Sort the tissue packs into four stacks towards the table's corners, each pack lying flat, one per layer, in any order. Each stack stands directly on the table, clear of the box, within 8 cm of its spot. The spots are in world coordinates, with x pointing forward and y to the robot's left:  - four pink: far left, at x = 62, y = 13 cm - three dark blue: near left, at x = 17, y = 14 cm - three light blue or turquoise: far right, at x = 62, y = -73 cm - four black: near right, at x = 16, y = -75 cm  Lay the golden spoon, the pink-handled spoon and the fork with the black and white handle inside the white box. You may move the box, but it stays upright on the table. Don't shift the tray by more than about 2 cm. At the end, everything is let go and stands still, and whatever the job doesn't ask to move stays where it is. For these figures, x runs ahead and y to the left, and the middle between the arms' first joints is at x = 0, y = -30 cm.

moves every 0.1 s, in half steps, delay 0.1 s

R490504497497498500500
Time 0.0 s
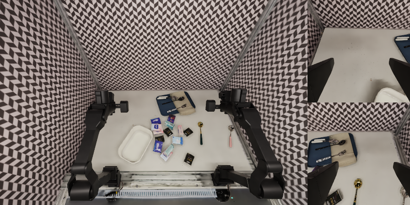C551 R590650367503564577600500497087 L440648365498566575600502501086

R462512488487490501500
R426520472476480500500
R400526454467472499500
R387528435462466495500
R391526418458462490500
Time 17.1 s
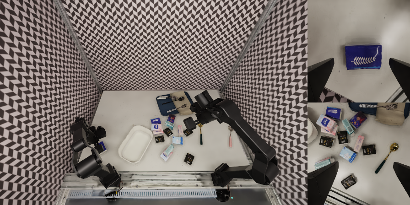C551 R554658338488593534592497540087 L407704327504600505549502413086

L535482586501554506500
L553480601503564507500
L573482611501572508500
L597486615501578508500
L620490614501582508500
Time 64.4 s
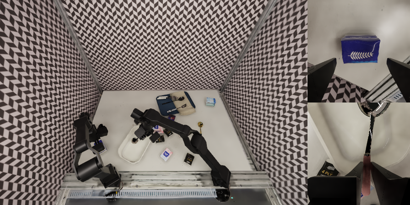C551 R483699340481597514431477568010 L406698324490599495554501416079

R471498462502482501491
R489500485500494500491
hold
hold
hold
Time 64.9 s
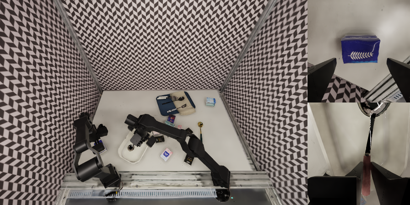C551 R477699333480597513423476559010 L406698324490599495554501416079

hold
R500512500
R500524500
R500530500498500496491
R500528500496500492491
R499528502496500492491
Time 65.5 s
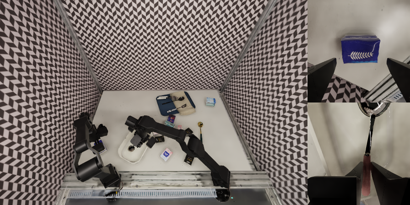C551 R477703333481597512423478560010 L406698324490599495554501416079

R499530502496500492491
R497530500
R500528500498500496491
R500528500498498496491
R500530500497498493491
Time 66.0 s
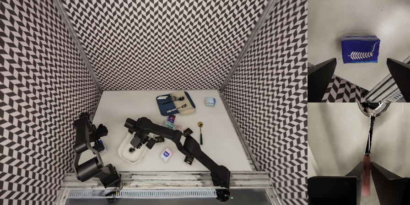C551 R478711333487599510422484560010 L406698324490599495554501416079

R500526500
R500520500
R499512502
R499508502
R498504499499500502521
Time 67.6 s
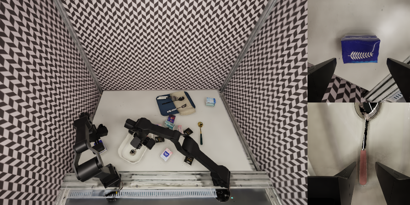C551 R478712333487599509422485560029 L406698324490599495554501416079

R500472500
R500468500502500504508
R501468498502500504508
R500470500503500507500
R500468500503500507500
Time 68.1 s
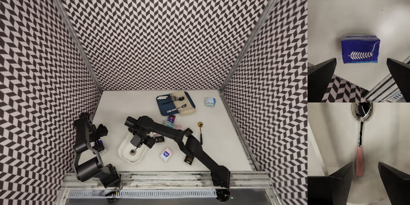C551 R478705333483598511422479560038 L406698324490599495554501416079

R500468500504500505500
R500468500504500505500
R500470500504500505500
R501474498
R500486500
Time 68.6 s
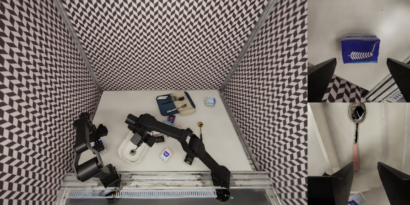C551 R477697333478597514424474559037 L406698324490599495554501416079

R500494500
hold
hold
hold
R505504513500504503500
R520506551500512503500
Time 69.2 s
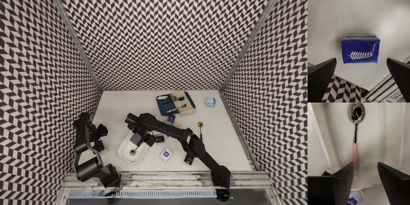C551 R477696333478596514424474559037 L406698324490599495554501416079

R546514601502522501500
R576516645502532501500
R605524670503540500500
R631528678503546500500
R653528675503548500500
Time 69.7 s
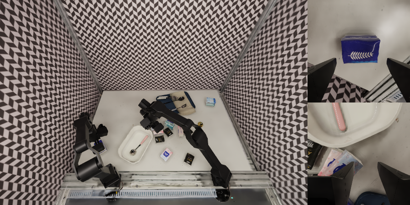C551 R495700363481596521441472576037 L406698324490599495554501416079

R668528661503546500500
R670526637503542500500
R656522608503536500500
R623518572502528501500
R574510540500518500500
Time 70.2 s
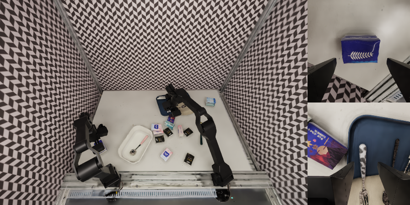C551 R535707397491595528473470591037 L406698324490599495554501416079

R528506515500506500500
R502500504
hold
hold
hold
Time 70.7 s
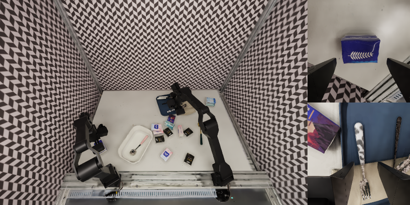C551 R541708401492595529477470593037 L406698324490599495554501416079

hold
R499510502498500499500
R499522504497500498500
R499530504
R498528506497500498500
R497528508
R497528508
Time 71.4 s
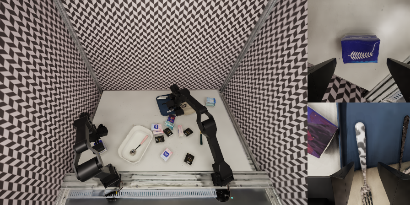C551 R541713402493596527477472593037 L406698324490599495554501416079

R498526506
R498522506
R499516504
R499512502
R500506500500500500464
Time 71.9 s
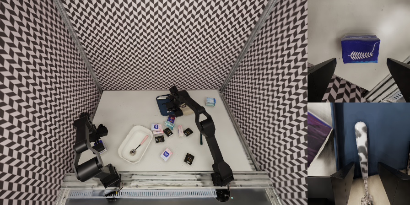C551 R540719403493596527477472593037 L406698324490599495554501416079

R500502500500500500464
R500502500500500500478
R500498500500500500492
R500500500500500500492
R500498500500500500492
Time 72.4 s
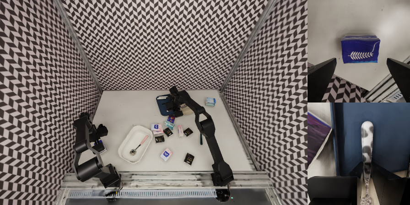C551 R540719403493596527477472593009 L406698324490599495554501416079

R501490498
R500476500
R500470500503500502492
R500468500505500503492
R503472500505500503492
R500470500506500502492
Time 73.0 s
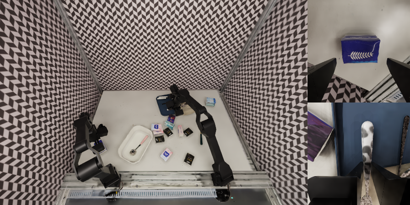C551 R540714403492596528477470593009 L406698324490599495554501416079

R500470500
R500468500506500502492
R500468500506500502492
R503478500
R500488500
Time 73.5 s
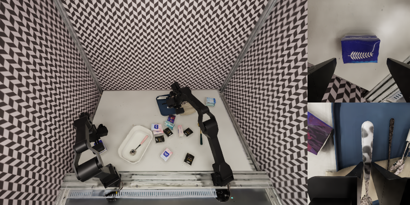C551 R540707403490594533477466591009 L406698324490599495554501416079

R500494500
hold
hold
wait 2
R487498494502496501492
R445496473502488501492
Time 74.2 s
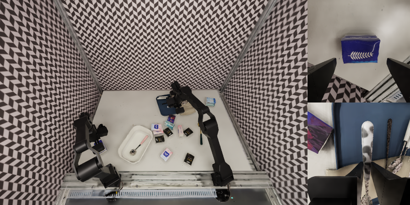C551 R540705403490594533477466591009 L406698324490599495554501416079

R394490445502476501492
R348484410500464500492
R321482376500456500492
R310480343500450503492
R314478317500448503492
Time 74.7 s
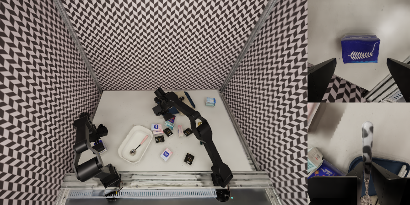C551 R507703383481594529453465581009 L406698324490599495554501416079

R331480299500448500492
R357480293500450500492
R389482301500454503492
R418484325500460503492
R447490364500470500492
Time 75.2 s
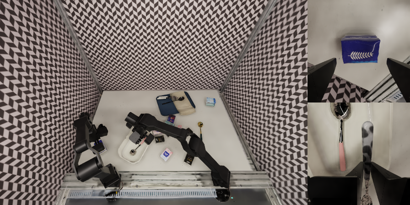C551 R470698334469593519424464554009 L406698324490599495554501416079

R470492418500482500492
R490494469500494500492
hold
hold
hold
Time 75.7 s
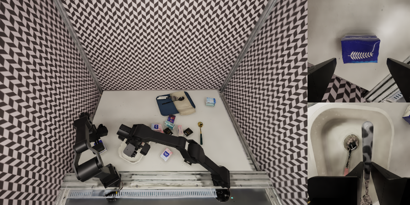C551 R465696320467593515418464545009 L406698324490599495554501416079

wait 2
R500514500500500497492
R500524500497500493492
R500532500496500492492
R500530500496500492492
R500528500
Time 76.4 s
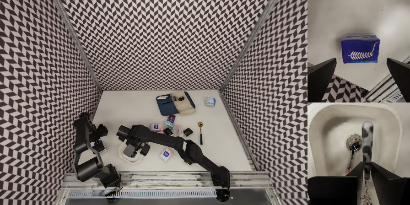C551 R465701320471595514417468545009 L406698324490599495554501416079

R499530502
R500520500
R498518499500500497492
R500522500499500492492
R500530500497500493492
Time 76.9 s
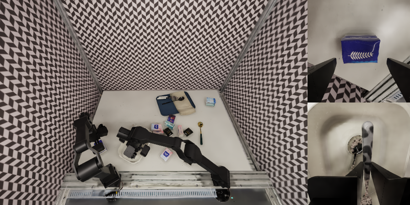C551 R465706320474596513416471546009 L406698324490599495554501416079

R502532501
R502520501
R499518502500500497492
R498522499499500494492
R500526500
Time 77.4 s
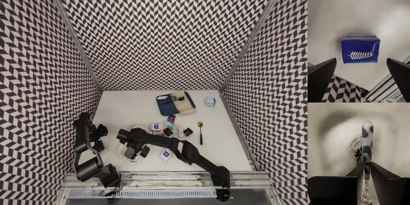C551 R465712320477597512415474546009 L406698324490599495554501416079

R502522501
R500514500
R500510500
R500504500498500499522
R502504501498500499522
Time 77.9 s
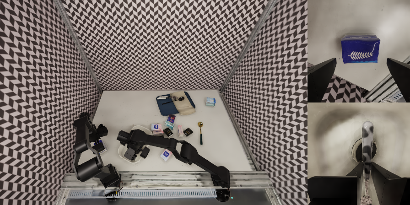C551 R465716320478597511415475546010 L406698324490599495554501416079

R502502501500500500520
hold
hold
hold
R500488500
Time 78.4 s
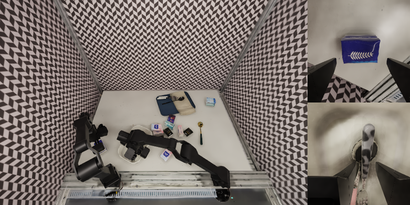C551 R466717320479597511415476547030 L406698324490599495554501416079

R500476500
R500470500502500504500
R500472500503500507500
R500472500501500506500
R501472498502500504500
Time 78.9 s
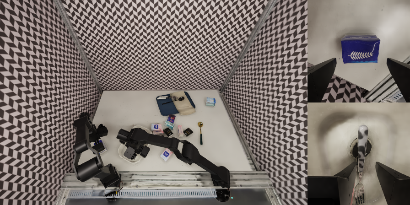C551 R465711320476596512416473546030 L406698324490599495554501416079

R503470500
R501470498500500503500
R500470500502500504540
R502472501501500506540
R502472501501500506540
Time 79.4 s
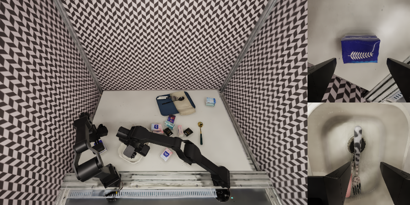C551 R465703320473595513416470546056 L406698324490599495554501416079

R501470498501498506520
R498470499504500505506
R501470498502500504500
R503472500501500506500
R501474498
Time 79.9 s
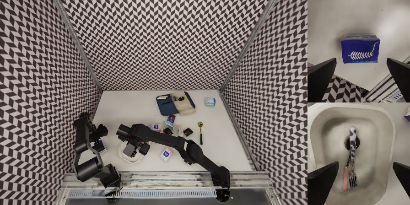C551 R465696320469594515418465545086 L406698324490599495554501416079

R500488500
hold
hold
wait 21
R521502529503502495500
R579518593514510480500
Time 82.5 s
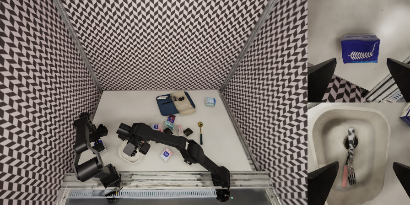C551 R465694321468593515418464545086 L406698324490599495554501416079

R657532663521518463500
R723540690523522447500
R752536664516520443500
R732526613510516448500
R656514559503510465500
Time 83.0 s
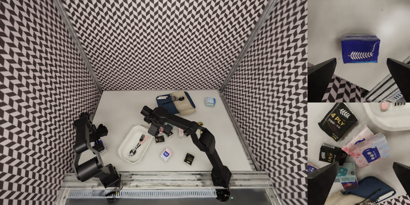C551 R512700357506595530416488553086 L406698324490599495554501416079

R564504521500504486500
R512498504
hold
hold
hold
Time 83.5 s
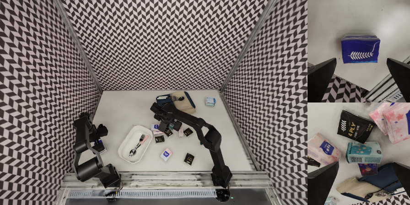C551 R526701361516594530417496555086 L406698324490599495554501416079

R500510503
R503520507500502500500
R504526508
R504524508500502500500
R506526509
R503526510
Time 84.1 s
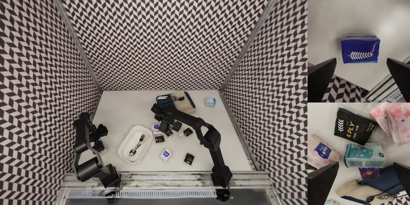C551 R527705363516594530418496557086 L406698324490599495554501416079

R504528508
R504526508
R505522506
R504520508
R504516505
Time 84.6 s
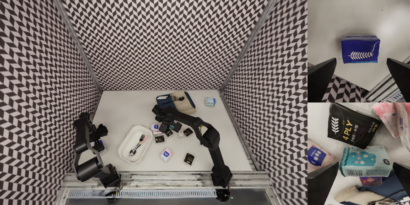C551 R528711364516594530418496557086 L406698324490599495554501416079

R502512504
R503506502500502500476
R502502501500502500476
R500502500500500500490
hold
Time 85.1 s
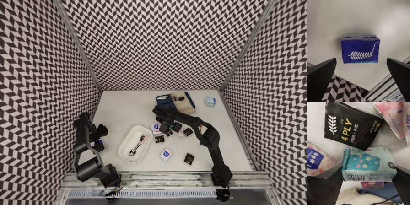C551 R529713365516594530418496557063 L406698324490599495554501416079

hold
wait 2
R500488500
R500476500
R500470500
R500470500
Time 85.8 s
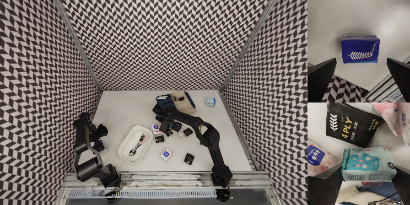C551 R529711365516594530418496557063 L406698324490599495554501416079

R500470500
R500470500
R500468500
R500470500
R501470498
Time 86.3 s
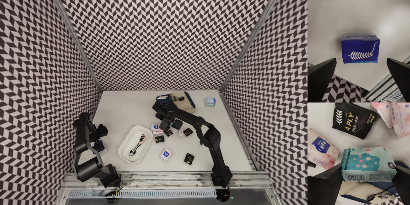C551 R529704365516594530418496557063 L406698324490599495554501416079

R500470500
R500466500
R500468500
R500470500
R500474500
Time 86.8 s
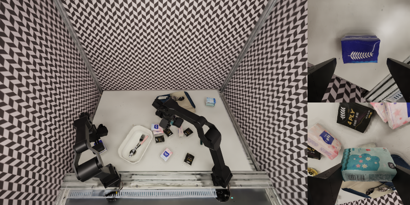C551 R528696365516594530418496557063 L406698324490599495554501416079

R500486500
R500496500
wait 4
R500500503502504501500
R504504512504510505500
R509506526506520512500
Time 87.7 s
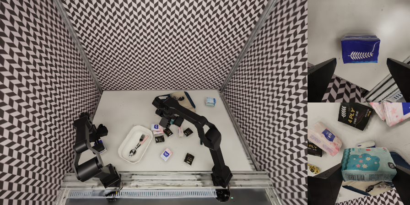C551 R528694366516594530419495558063 L406698324490599495554501416079

R516512540509530519500
R522514552513538524500
R528516561516546529500
R535514571520554534500
R542514579521560539500
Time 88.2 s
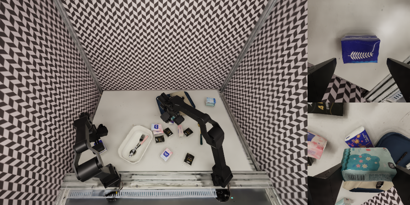C551 R533698377509593537443475578063 L406698324490599495554501416079

R553512584523564543500
R565510588524566546500
R575506588524568549500
R584502586526570553500
R595496584530570555500
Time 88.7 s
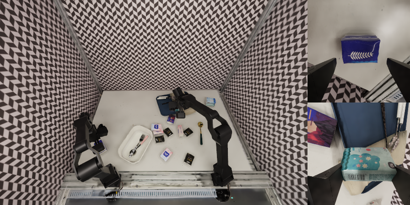C551 R548701398501585553507447585063 L406698324490599495554501416079

R604492578530568555500
R611488569532566555500
R618484559532564555500
R621478551533558553500
R622474540533554553500
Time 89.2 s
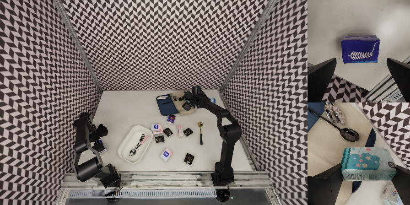C551 R574699416504568574573448544063 L406698324490599495554501416079

R618474527533550550500
R613474517533544548500
R605472508532538542500
R598472501531532539500
R587474495527528534500
